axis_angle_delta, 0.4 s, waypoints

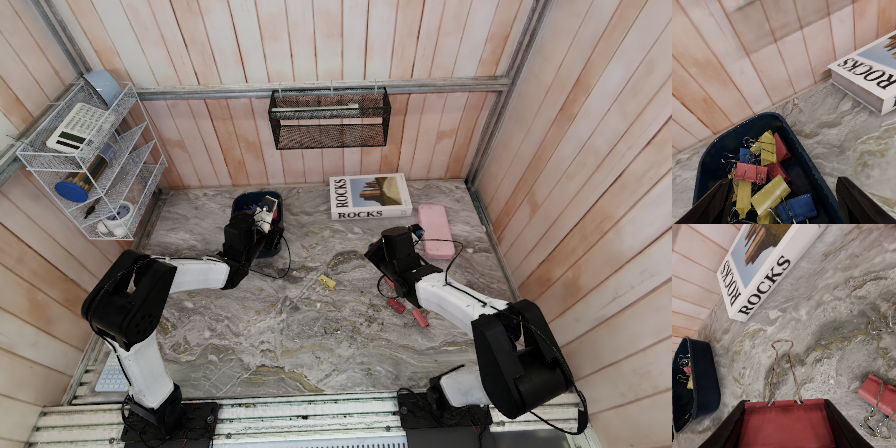R 361 -196 116, 76 16 -63, -38 -68 -63, 50. L 482 113 136, 93 -21 -30, -31 -89 -33, 72. Camera -142 -72 857, 64 -1 -77, -4 -100 -2

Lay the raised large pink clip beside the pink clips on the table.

right position: -1.0 -6.0 -1.3; rotation: -0.92 -0.01 -0.39 17.2; gripper: 4.2
left position: 0.4 1.5 -2.4; rotation: -0.28 0.67 0.69 25.4; gripper: 7.2
